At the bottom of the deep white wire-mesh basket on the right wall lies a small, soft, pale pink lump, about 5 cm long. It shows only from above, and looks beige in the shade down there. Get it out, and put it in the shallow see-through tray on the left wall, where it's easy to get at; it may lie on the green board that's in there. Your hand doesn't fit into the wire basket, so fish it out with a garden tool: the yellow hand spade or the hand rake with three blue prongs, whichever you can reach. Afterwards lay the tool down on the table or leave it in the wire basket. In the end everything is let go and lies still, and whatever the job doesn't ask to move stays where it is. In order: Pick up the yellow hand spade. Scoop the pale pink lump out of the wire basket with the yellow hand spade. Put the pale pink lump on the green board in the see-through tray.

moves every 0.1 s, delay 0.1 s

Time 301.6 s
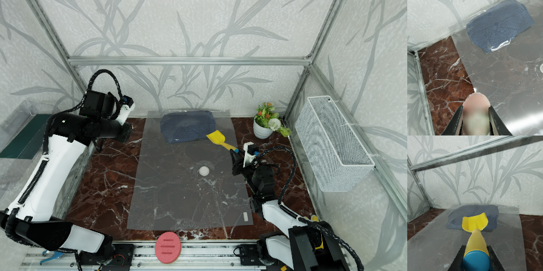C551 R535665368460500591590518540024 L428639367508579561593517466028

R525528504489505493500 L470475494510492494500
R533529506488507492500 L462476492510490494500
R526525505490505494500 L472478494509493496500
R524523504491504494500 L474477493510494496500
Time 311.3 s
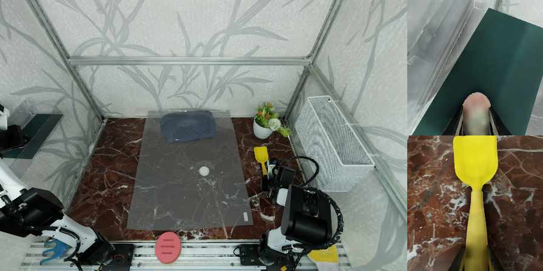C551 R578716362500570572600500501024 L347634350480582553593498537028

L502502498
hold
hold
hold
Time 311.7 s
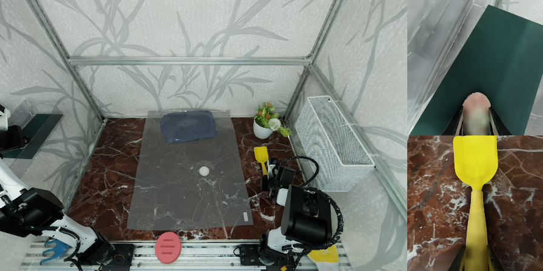C551 R578716362500570572600500501024 L347634349481583553593497537028

R500499501501500500525 L500500500500500500518
R500499501501500500525 L500500500500500500518
R501499501501500499515 L500500500500500501512
R501498502
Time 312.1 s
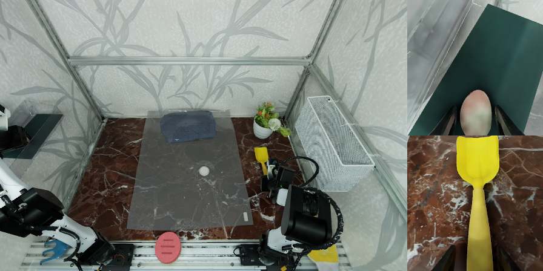C551 R578716362499570572600500501048 L347634349482583552593497537045

R501498502
R501498502
R502488498 L503486496506500503500
R502478494 L507473493511500505500
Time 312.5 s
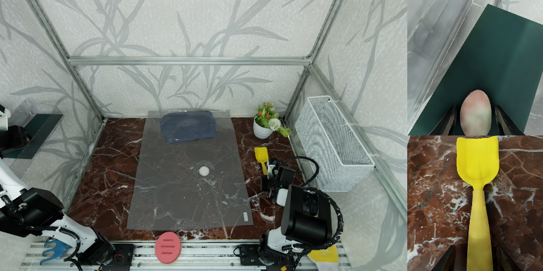C551 R578716362499569572600500501048 L347634349482583553593497537045

R501468490 L512460490516500507500
R501467487 L515449489519500509500
R500466486495500501500 L523451490520502508500
R499464486494499502500 L528456493520503507500
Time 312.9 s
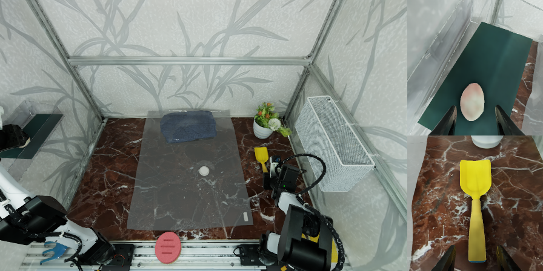C551 R579704361501565576600498500048 L351626347476575562593499536045

R498463484494499502500 L533468498519504505500
R497464483493499502500 L537475502518505504500
R496477484493499503500 L529480505514505503500
R496491488493499503500 L531480507515506504500
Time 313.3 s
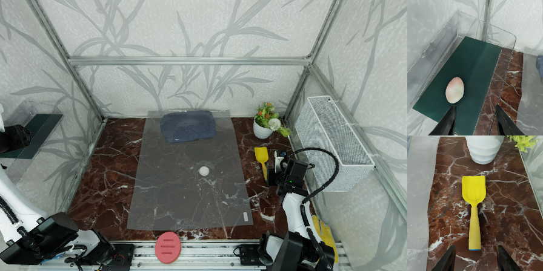C551 R579689358502564577600497500048 L362619345476564573595498532045

R497502490493499503500 L529481508514505504500
R498504494494499502500 L530486506513505504500
R499500497497499501500 L520483504511503504500
R500497500 L513483503510500504500
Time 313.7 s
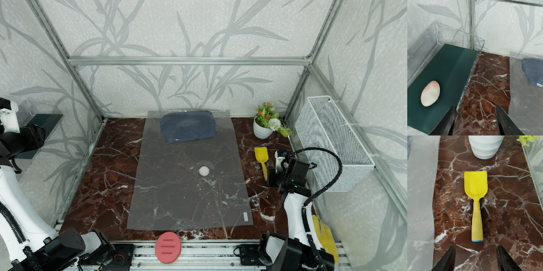C551 R578689356500568573600500500048 L373617346481556581597497524045

R500496501 L511485504509500503500
R501496501 L511489504508500502500
R501498501 L510489502508500502500
L507488500507499503500
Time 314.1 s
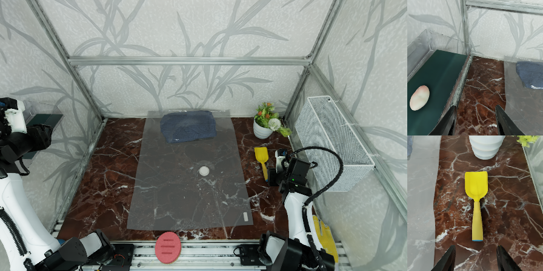C551 R579688356500568573600500500048 L378616347483551584598497521045

L506488500507499503500
L505488501506499503500
L505489501506499502500
L505489501506499502500
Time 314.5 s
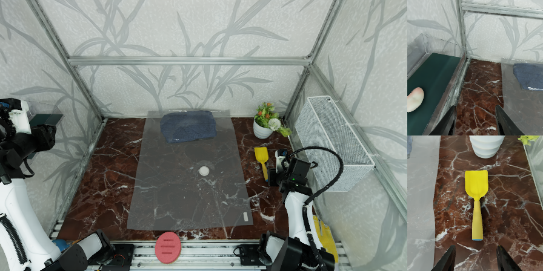C551 R579689356499569572600500501048 L381615347484548586598498519045

L502491500505498502500
L500491500505498502500
L497491500505497502500
L497491500504498501500
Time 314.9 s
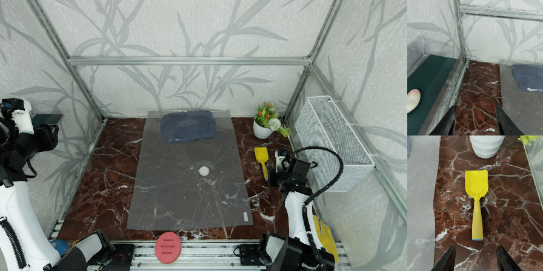C551 R579689356499569572600500501048 L382614348484547587598498519045

L497491500504498501500
L498491500504498501500
L499491500503499502500
L499493500503499501500
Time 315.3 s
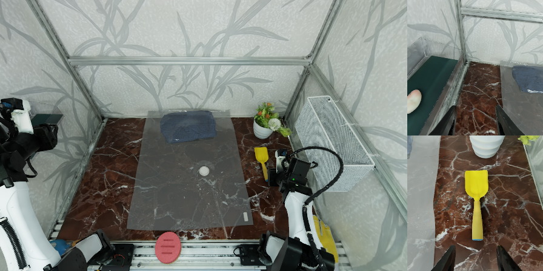C551 R579689356499569572600500501048 L382614348483545588598498520045

L499496499
L500497500
hold
hold
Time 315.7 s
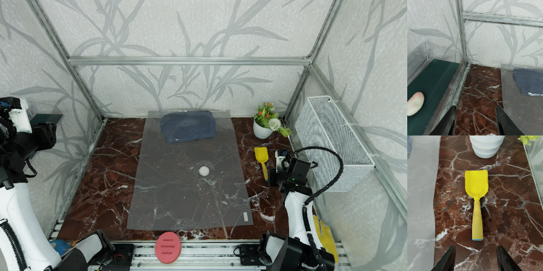C551 R579689356499569572600500501048 L382612348482543589598499520045

hold
hold
hold
hold
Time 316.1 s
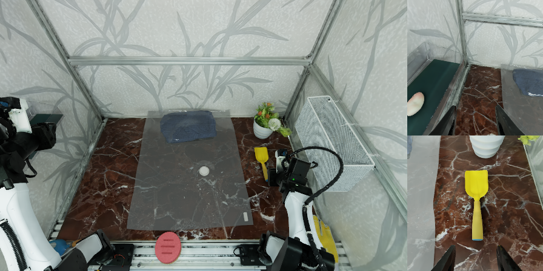C551 R579689356499569572600500501048 L382612348482543589598499520045

hold
hold
hold
hold
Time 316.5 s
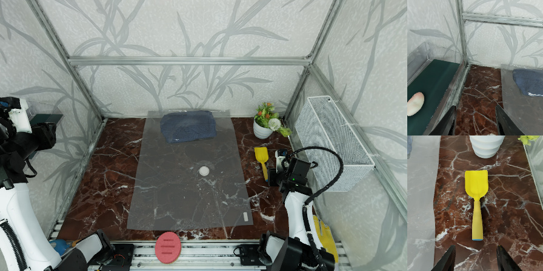C551 R579689356499569572600500501048 L382612348482543589598499520045

hold
hold
hold
hold
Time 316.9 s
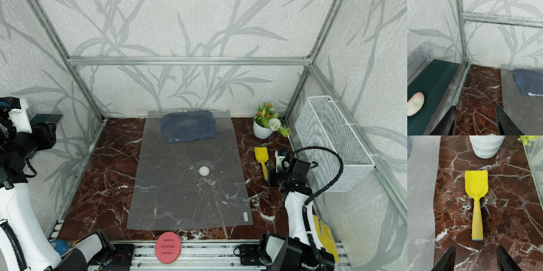C551 R579689356499569572600500501048 L382612348482543589598499520045

done
